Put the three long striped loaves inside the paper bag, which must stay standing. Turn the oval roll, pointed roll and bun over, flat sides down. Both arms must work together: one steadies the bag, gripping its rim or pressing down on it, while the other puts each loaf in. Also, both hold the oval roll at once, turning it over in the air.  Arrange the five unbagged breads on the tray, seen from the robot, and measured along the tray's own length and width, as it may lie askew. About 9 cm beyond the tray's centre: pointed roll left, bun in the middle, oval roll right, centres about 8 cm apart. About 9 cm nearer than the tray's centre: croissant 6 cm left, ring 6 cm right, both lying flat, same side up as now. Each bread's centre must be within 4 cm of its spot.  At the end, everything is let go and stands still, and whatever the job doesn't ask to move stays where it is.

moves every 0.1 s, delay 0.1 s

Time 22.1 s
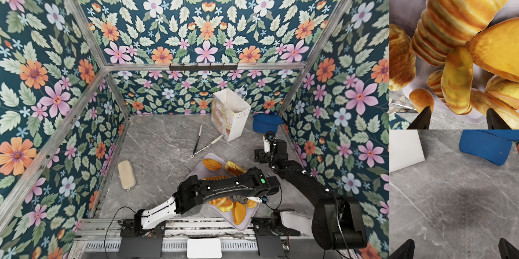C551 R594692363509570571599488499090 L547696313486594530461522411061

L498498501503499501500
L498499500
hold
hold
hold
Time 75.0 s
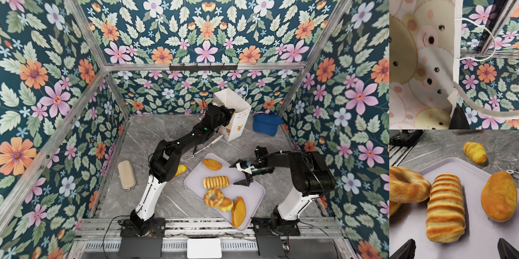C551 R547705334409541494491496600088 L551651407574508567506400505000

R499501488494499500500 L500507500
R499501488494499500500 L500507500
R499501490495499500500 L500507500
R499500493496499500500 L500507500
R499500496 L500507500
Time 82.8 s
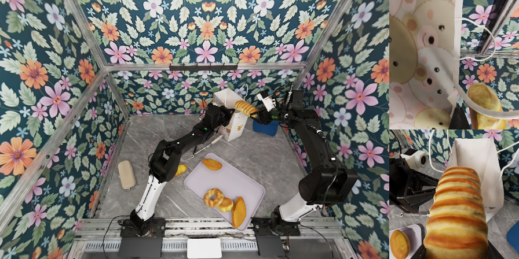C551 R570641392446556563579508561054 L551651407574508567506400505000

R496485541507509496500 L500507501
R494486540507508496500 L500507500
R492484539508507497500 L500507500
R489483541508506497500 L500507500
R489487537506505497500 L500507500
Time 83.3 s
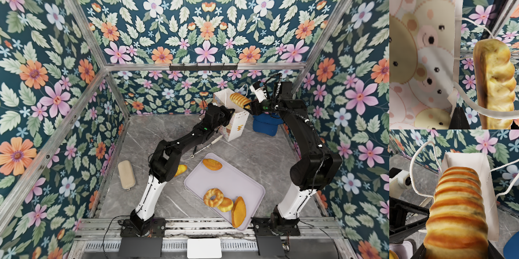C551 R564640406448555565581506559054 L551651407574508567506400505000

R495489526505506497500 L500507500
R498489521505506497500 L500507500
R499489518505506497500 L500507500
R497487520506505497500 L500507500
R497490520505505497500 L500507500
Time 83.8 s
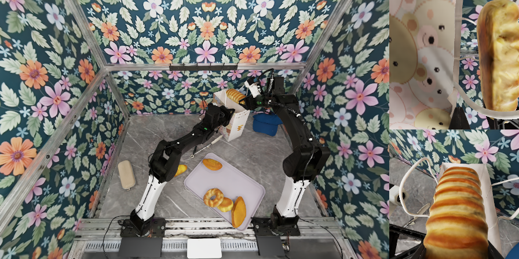C551 R561640413449555566581505558054 L551651407574508567506400505000

R498491517505505497500 L500507500
R499491516505505498500 L500507500
R499490515505505498500 L500507500
R499489517506504498500 L500507501
R499488515506504497500 L500507500
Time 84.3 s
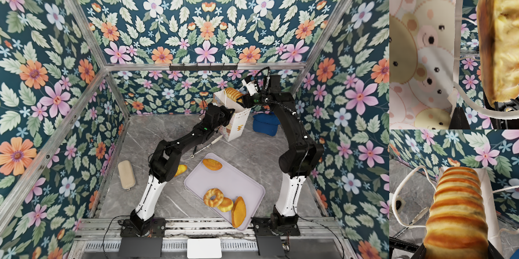C551 R559640416449555566581506558054 L551651407574508567506400505000

R501490512505504497500 L500507500
R502490509505504497500 L500507500
R503490508505504497500 L500507500
R503489509506504497500 L500507500
R503489509506504497500 L500507500
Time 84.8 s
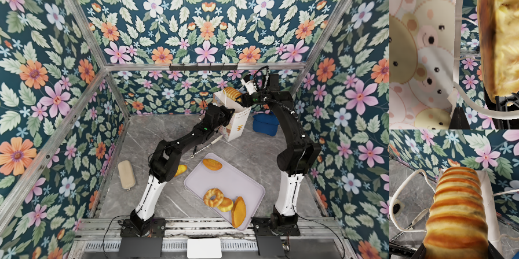C551 R558640417450556566582505558054 L551651407574508567506400505000

R502490508506504498500 L500507500
R502492507504503499500 L500507500
R501494506504502500500 L500507500
R501495504 L500507500
R500497502 L500507501
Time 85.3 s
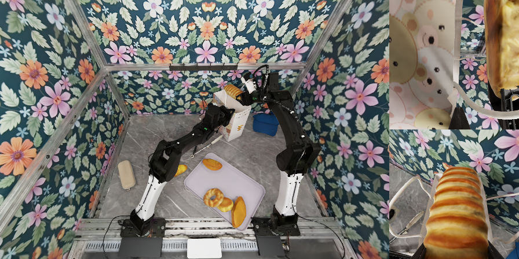C551 R559638419453554570583501555054 L551651407574508567506400505000

L500507500
R500502499 L500507500
R500503498 L500507500
R500502497 L500507501
R500499497 L500507500
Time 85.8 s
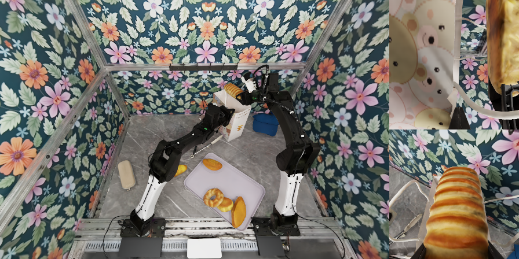C551 R559639420453553570584501555054 L551651407574508567506400505000

R500496498 L500507500
R500494498 L500507501
R500494498 L500507500
R500503497497499497500 L500507500
R500512496493499495500 L500507500
R500520496490499493500 L500507500
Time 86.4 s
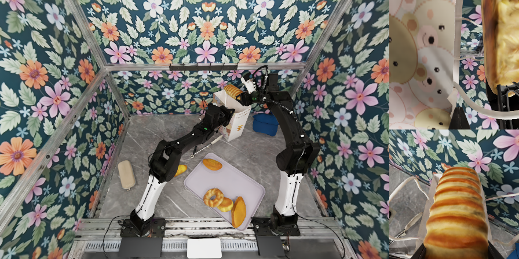C551 R559638419453554570584501555054 L551651407574508567506400505000

R500535498487499491500 L500507500
R500545499486499492500 L500507500
R501546499488500494500 L500507501
R502534498492500495523 L500507500
R501524499495500496523 L500507500
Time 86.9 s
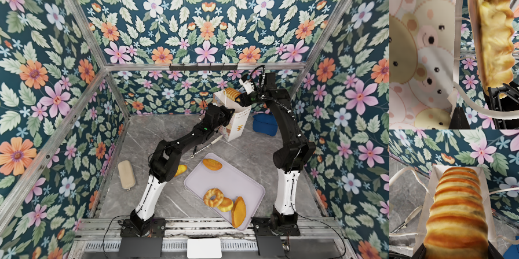C551 R559646419456563564584503555063 L551651407574508567506400505000

R501508500499499497513 L500507500
R500502500 L500507500
R500503499 L500507500
R500503499 L500507501
R507495489 L500507500
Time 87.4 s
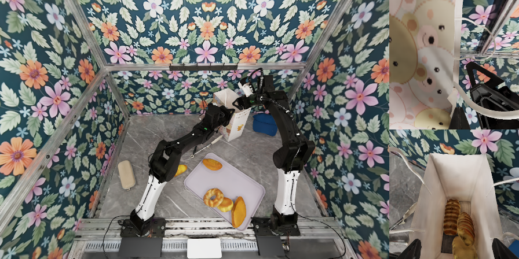C551 R559648419457564563583502555076 L551651407574508567506400505000

R514486478 L500507500
R517480473 L500507500
R520471467 L500507500
R523471466 L500507500
R522480466 L500507500
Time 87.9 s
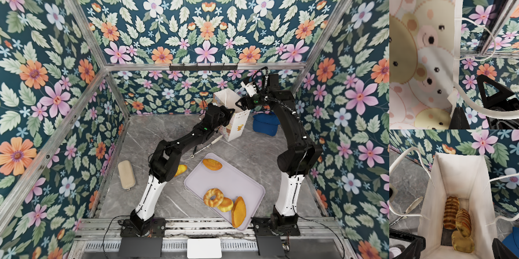C551 R563640411458563565583499555076 L551651407574508567506400505000

R514491475496499501500 L500507500
R506502484495499501500 L500499500
R502509491494499501500 L500493501
R502511493494499501500 L500488500
R502509494495499501500 L500488500
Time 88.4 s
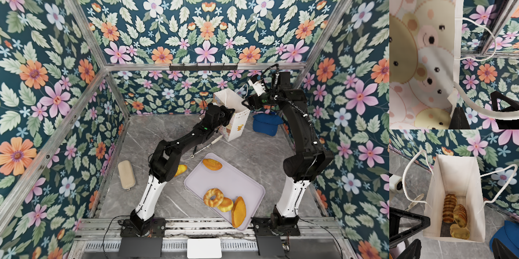C551 R567635406458563566583498555076 L552651407573510567507401507000

R502508494495499501500 L499486500
R501507495496499501500 L500483500
R502506497497500501500 L500479500
R501504499 L500477500
R501502500 L499475500503501498500
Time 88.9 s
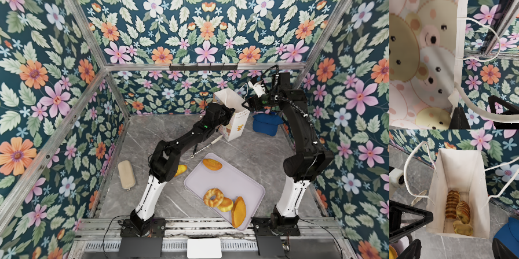C551 R567637405457565563583501556076 L552651407573514567510401510000

L499472500503501497500
L500471500504501497500
L500471500505501496500
L500471500505501495500
L500471500506501495500
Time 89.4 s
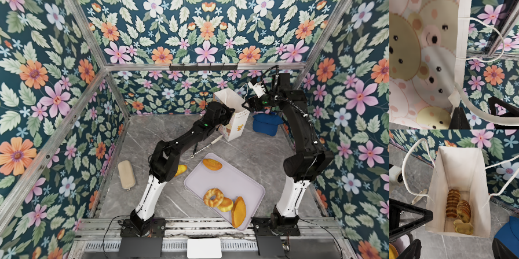C551 R567637405457565562583501556076 L552651407573518566513402512000

L500471500506501495500
L500471500506501495500
L499471500506500494500
L499472500506500494500
L499472500506500494500
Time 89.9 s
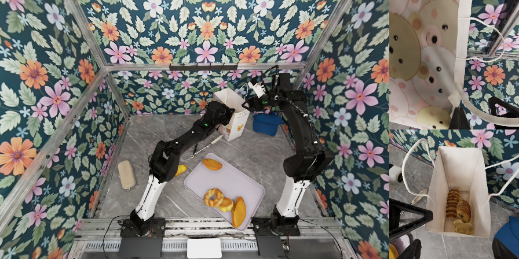C551 R567637405457565562583501556076 L552651407573518566513402513000

L500473500506500494500
L499473500506500494500
L500473500506500495500
L499474501506500495500
L499474501506500495500
L498478501505500495500
L498483501504499496500
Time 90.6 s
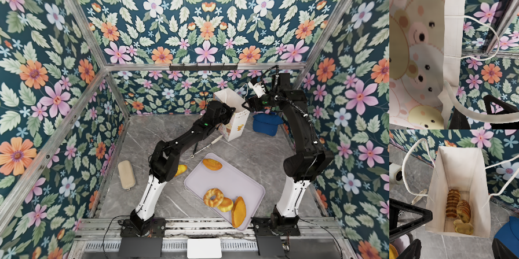C551 R567637405457565562583501556076 L552648407574515566511401510000

L498487501502499498500
L498490500
L497492500
L497497500
L497498500
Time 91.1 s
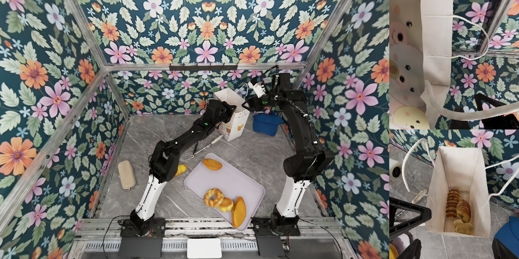C551 R567637405457565562583501556076 L552646407574512566509401508000

L498498499
L499498499
L499498499
L499498499
L499498499
L499498499
L499498499
L499497499
L499497499
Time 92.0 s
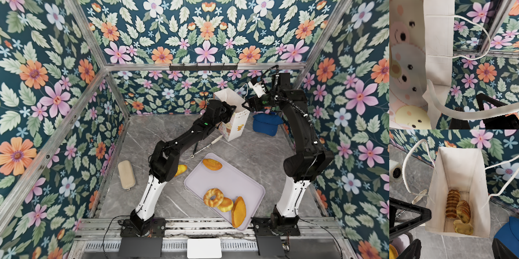C551 R567637405457565562583501556076 L552646407574512566509401509000

L499498500
hold
L500502501
L500503501
R502505487499499499500 L492499489
R504510474498497499500 L483496477
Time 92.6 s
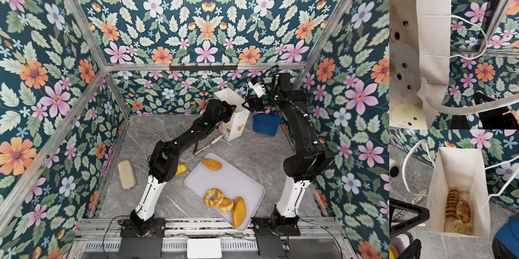C551 R567637405457565563583501556076 L552645406574513566509401509000

R507514462497496499500 L476492467
R498515461497493498500 L476483465503499495509
R488517465498490498500 L479480466505499492509
R479525468496488497500 L482485466505499491507
R480525475496489498500 L491493475503499492500
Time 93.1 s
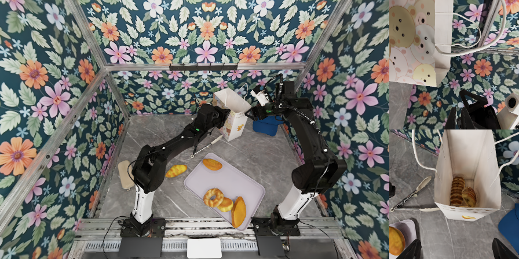C551 R569644391456569557581503558076 L540641392573512567507401509007

R477527475495488498500 L493494473503499490514
R476527473495488498500 L492493470503498488514
R473530468494487497500 L488493464503497486508
R477524473495489498500 L492489473503498487500
R477525475495489498506 L491485473504497486514
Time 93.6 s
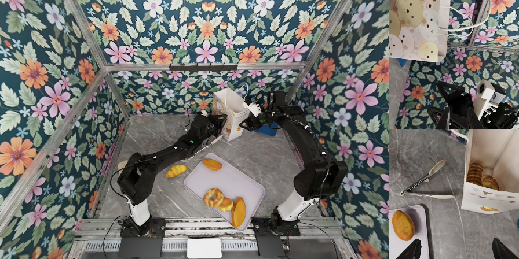C551 R561655383452575546574506567076 L535639380572503569496400508020

R477528475495489498506 L488487472504496485514
R473534471493487498500 L485492465503496485507
R477527474494489498500 L490493473503497488500
R477527476494489498500 L489489474503497487514
R476529475494488498500 L486490472503496486514
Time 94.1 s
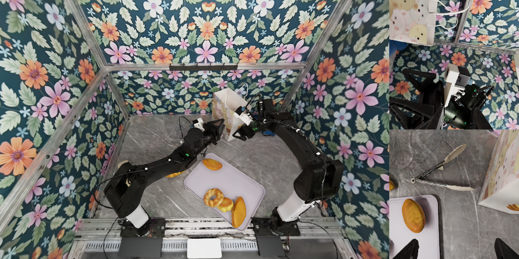C551 R553664376450579536567509574081 L530634368569490572481402504039

R472535472492487497500 L484494465502496485508
R477530475493489497500 L488495473502497488500
R477531477493489497500 L488493474502497487514
R477537477491489497500 L485494473502496487514
R473545473489488496500 L483497466501496486508
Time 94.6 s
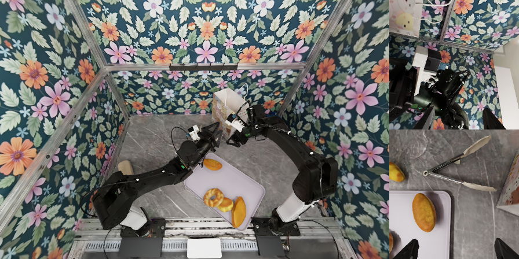C551 R544671370448581527558511580081 L524630356563478575467406501059

R479542476489489496500 L487497473501497489500
R479543476489489496506 L486496475501496488514
R478542476489489496506 L485497473501496488514
R474545473489488495500 L485501468500496488508
R478541474489489495500 L487501474500497490500
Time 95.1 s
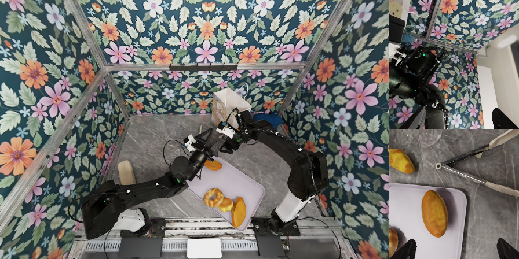C551 R534682365448584515549516586087 L518627342556467576453412497073

R482538476489490495500 L487500480500496490514
R487533479490491496500 L489503484500496492514
R487531479491492496500 L492506484500497494508
R488528480492492497500 L494507485500497496500
R490524481492493497500 L495507488500497498500
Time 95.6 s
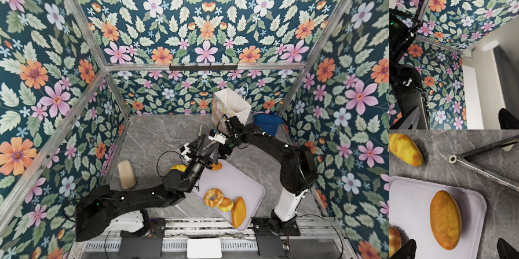C551 R527690361449586505543520588087 L513623335549460577441419495087

R492523482492493497500 L497508490500498499500
R494522482492494497500 L499510492500498500500
R493519483493494497500 L500511493
R493517483493494498500 L502512492500499502500
R493517483493494498500 L502512492500499502500
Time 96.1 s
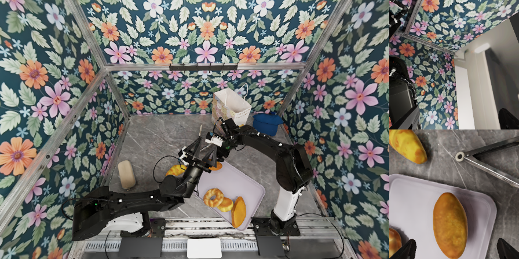C551 R525694359450587501540522589087 L511621331544456578437423493087

R495516485494494498500 L503513494
R496513486494495498500 L505514497500499504500
R497511487495495498500 L506514499500500505500
R498510487495496499500 L507514498500500505500
R498510487494496498500 L508515498500501505500
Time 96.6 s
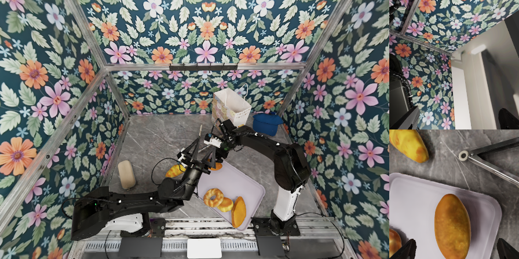C551 R524696358451587500539522589087 L509621330542455579435425492087

R499511486494496498500 L508515498500501505500
R500510487494496498500 L508514500500501505500
R501507489495497499500 L508511500500501505500
R502503492497499499500 L506506500500501503500
R501502495 L504503499
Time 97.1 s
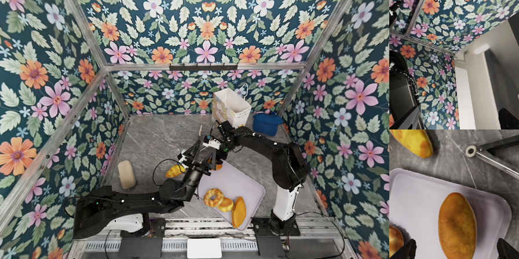C551 R523698356452587495536525590087 L511624330543457579438422492087

R501502497 L503502499
R501501498 L502501499
R502501498
R501501499
hold
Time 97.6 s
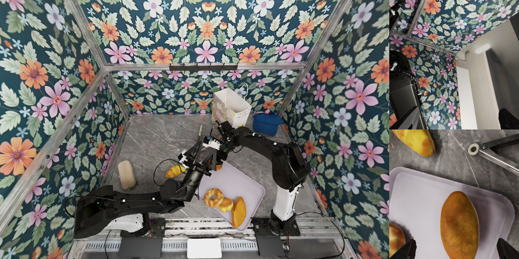C551 R523698355452588494536526590087 L511625330544457579438422492087

hold
hold
hold
hold
hold
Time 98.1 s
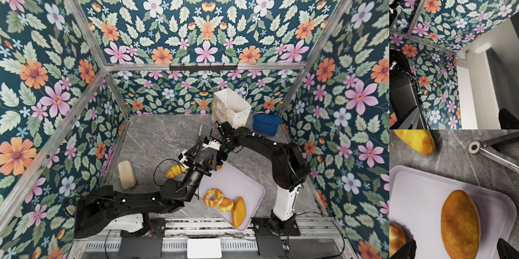C551 R523698355452588494536526589087 L511625329545457579438422492087

hold
R495513500500499500500
R489527500500498500500
R484539501500497500500
R487533503
R489526505
R490518507
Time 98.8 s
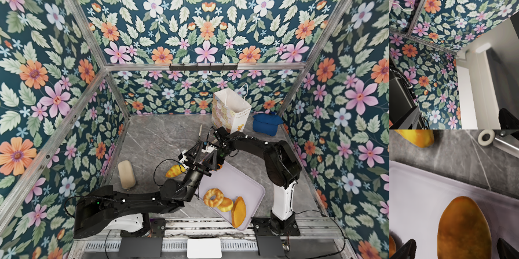C551 R520709353454588490533528590087 L511625329545457579438422492087

R492513507502500501495
R495511504501500500495
R498507504501500500494
R498504504501501500494
R499504503501501500494
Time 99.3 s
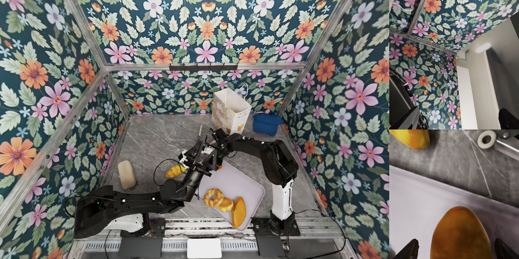C551 R518711354453588491533527591079 L511625329545457579438422492087

R499504503500501500494
R500504502500500500494
R500504501500500500494
R500502501500500500494
R500500501501500500494
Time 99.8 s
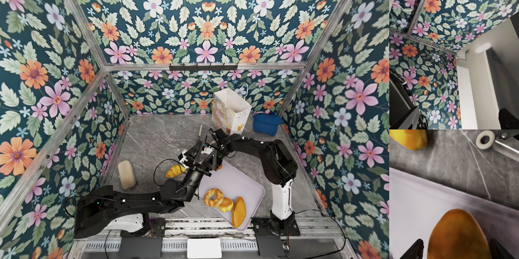C551 R518712354453588492533527591068 L511625329545457579438422492087

R500500501500500500494
R501500500500500500494
R501500500500500499494
R501500500500500499494
R501500500500500500494
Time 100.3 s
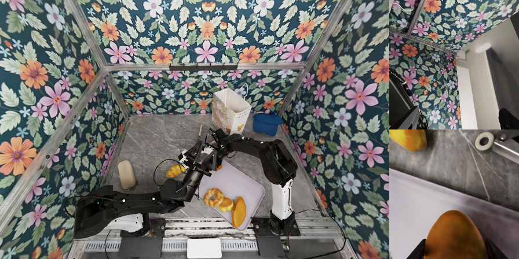C551 R518712354452588492533526591058 L511625329545457579438422492087

R501500500500500500494
R501500500500500499494
R501500500500500500494
R501500500500500500494
R501500500500500500494
